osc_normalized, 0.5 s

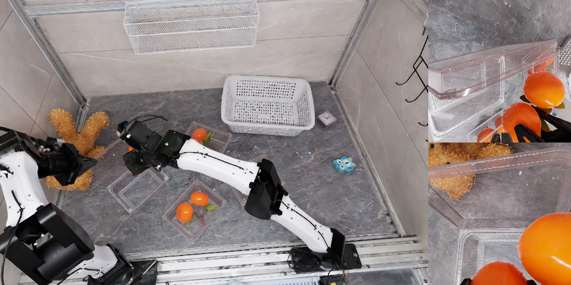R 298 260 178, 32 60 -74, 67 -69 -27, 40. L 284 370 215, 46 -49 -74, 51 -54 67, 0. Camera -126 24 889, 55 -2 -83, -7 -100 -2

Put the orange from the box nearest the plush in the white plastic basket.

[0.323, -0.348, 0.285, 0.056, -0.033, -0.240, 0.23, 0.000, 0.000, 0.000, 0.000, 0.000, 0.000, 1.00]
